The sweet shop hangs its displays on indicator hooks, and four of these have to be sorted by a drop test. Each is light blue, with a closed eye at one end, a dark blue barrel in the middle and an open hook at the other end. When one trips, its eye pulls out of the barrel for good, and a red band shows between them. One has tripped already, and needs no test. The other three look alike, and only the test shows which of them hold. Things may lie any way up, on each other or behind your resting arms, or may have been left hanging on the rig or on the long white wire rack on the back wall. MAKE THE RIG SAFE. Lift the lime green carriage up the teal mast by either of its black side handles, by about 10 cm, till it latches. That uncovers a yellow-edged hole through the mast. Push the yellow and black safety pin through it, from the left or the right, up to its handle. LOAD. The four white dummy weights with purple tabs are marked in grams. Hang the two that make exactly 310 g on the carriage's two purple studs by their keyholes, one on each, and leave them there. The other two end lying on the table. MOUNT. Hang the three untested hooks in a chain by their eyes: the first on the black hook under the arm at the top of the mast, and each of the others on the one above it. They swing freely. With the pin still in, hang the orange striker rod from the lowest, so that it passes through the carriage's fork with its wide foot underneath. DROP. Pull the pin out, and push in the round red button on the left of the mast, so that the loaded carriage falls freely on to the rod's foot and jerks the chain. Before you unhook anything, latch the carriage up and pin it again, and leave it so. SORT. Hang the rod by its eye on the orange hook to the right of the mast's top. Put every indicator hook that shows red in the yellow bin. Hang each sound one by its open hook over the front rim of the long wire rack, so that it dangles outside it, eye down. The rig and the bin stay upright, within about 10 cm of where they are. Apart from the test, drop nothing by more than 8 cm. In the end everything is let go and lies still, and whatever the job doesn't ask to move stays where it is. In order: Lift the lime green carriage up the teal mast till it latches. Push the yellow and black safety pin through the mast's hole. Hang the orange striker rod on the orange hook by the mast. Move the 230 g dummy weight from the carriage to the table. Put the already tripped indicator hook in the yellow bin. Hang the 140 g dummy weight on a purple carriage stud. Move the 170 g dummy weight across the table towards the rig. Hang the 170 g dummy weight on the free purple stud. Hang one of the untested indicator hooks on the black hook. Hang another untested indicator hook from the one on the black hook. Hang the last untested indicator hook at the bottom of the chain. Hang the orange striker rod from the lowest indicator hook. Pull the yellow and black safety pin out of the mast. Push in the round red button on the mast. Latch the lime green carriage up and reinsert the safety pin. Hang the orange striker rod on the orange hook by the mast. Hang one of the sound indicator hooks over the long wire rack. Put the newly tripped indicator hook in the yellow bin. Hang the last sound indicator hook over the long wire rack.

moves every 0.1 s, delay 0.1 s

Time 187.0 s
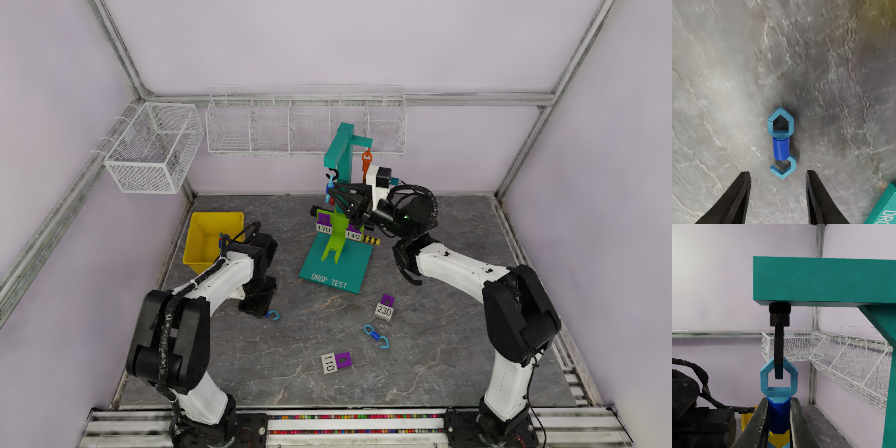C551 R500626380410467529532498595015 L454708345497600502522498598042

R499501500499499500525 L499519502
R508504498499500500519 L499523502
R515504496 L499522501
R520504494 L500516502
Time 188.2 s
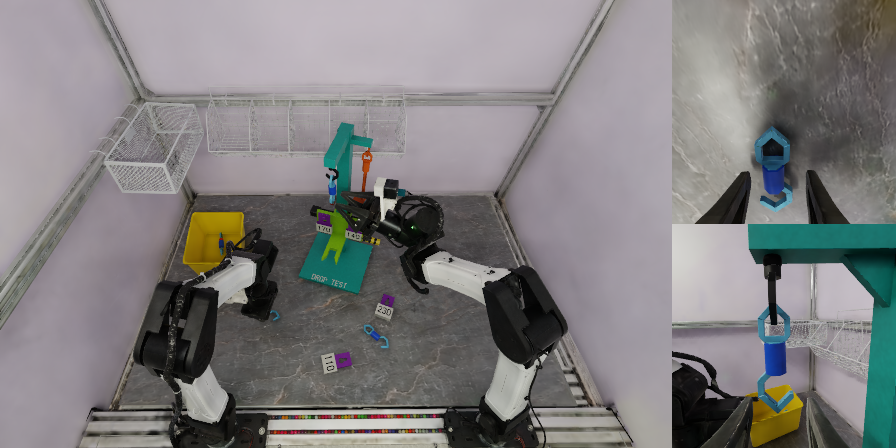C551 R505635379410470531532502595039 L453717347498600503521498598042

R513483491504499502500 L499507498
R511482491504499502500 L500505498
R510482492504499502500 L500504498
R510483492504499502500 L500504498
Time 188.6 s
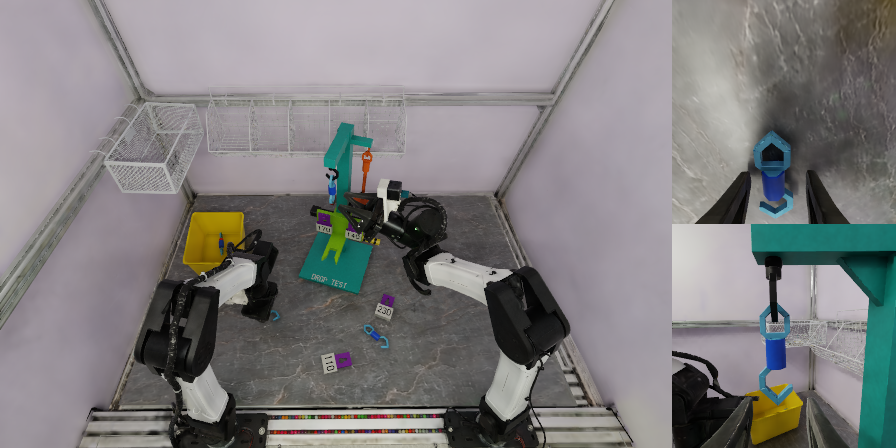C551 R506635378410470531532501595039 L453717347498600503521498598042

R510483493504499502500 L500504497
R510483493504499502500 L499503497
R508484494503499502500 L500502498
R504489495
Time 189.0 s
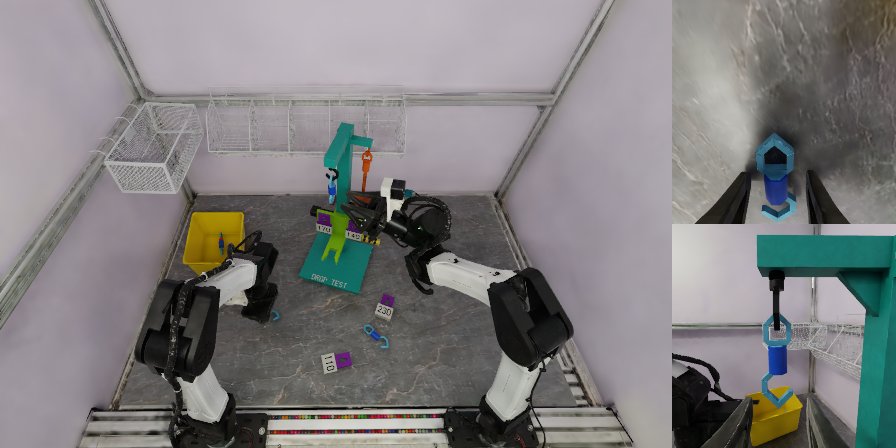C551 R509631377410467529532499595039 L453718346498600502521498598042

R501497498
R499503501
R499504502
R499504502
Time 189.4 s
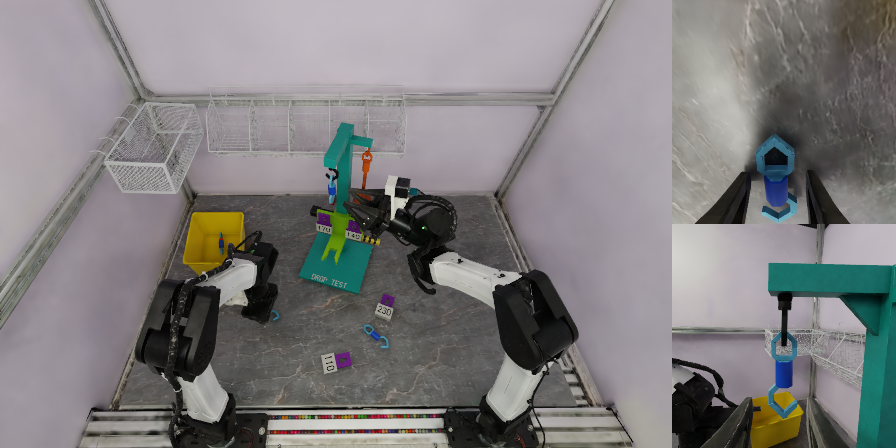C551 R509629376410466528531498595039 L453718346498600502522498598042

R499504502
R499504502
R499504502
R499503502
R500503502
R499503502
R499503502 L500500500500499499466
R499503502 L500500500500499499466
R499503502 L500500500500500500482
R500502501 L499500500500500500494
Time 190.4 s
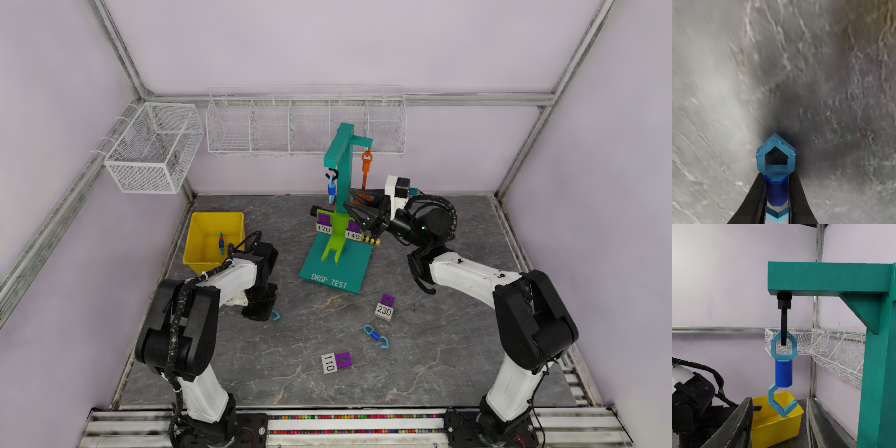C551 R509630376410467528531498595039 L453718346499600502521498598015

R500502501 L499500500500500500494
R500502501 L499500500500500500494
R500502501
hold
R500502501
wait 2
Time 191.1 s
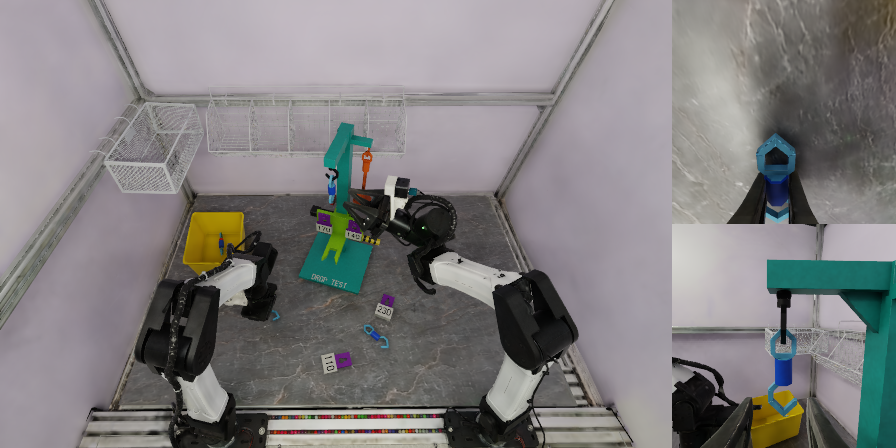C551 R509630376410467528531499595039 L453718346499600502521498598016

hold
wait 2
R508511500496504495500 L499488497499500501490
R515522499491507490500 L497476494498500502490
R532531492485511484500 L499462503507503505490
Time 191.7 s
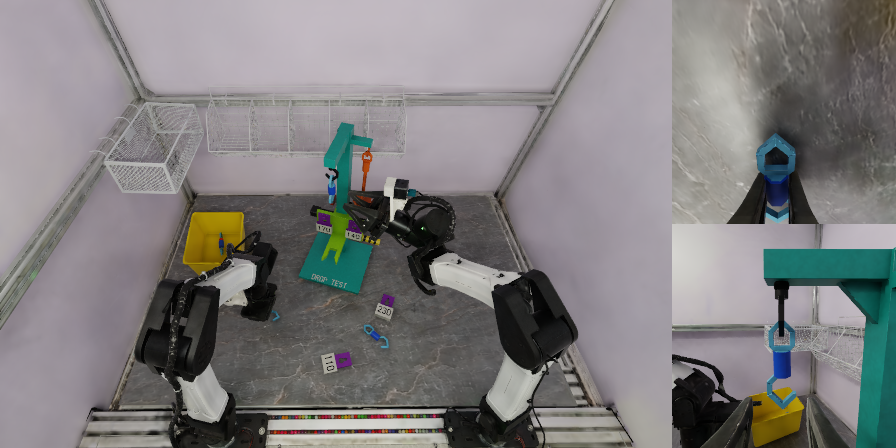C551 R509634377409471531532502595039 L453718345498600501521500598015

R545525483485514482500 L501451515518506508490
R555521475486516480500 L505449522530512512490
R557524472485516479500 L510452525537516516490
R556531473483515478500 L512458523539518519490
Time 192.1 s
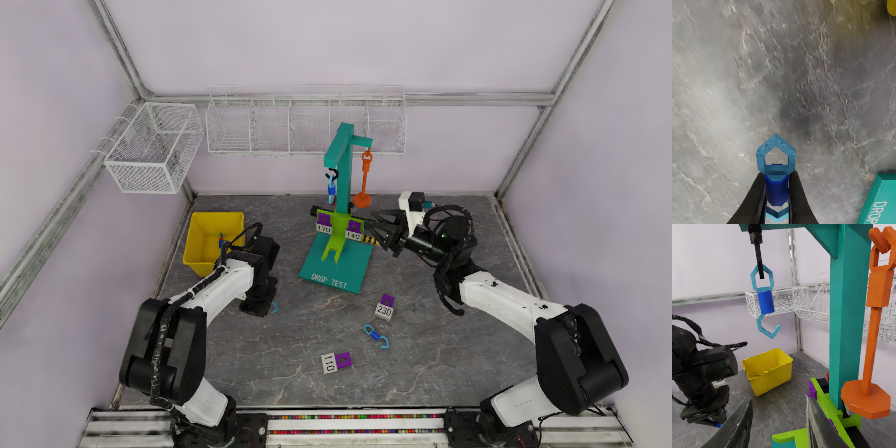C551 R526643370413495549548511587039 L455705348493597522532481593016

R554538473481514478500 L513459524539518520490
R554541472481514478500 L516454528540518520490
R554542469480513478500 L520448530541519520490
R555540466480513477500 L524442531542520519490
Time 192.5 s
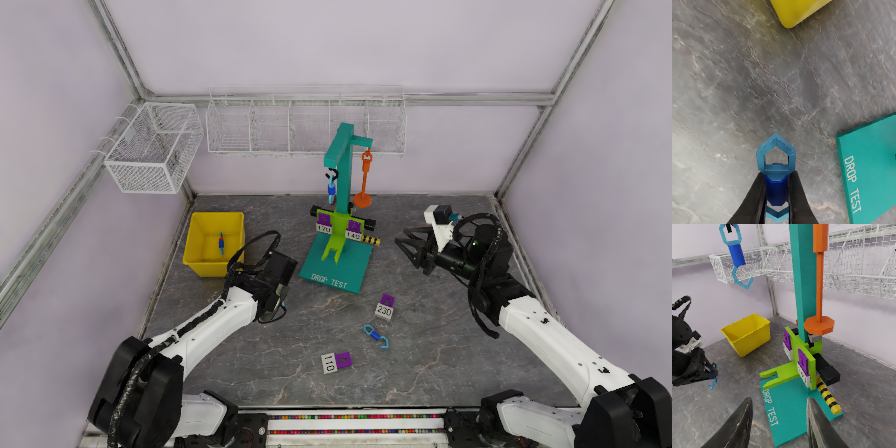C551 R542650363422518560562514577039 L461698350486585551554463576016

R557538464480513477500 L528437531542520519490
R559536462481514476500 L531432531543520518490
R562531462482514476500 L534428531543520518490
R559521465485513477500 L536426529543520517490
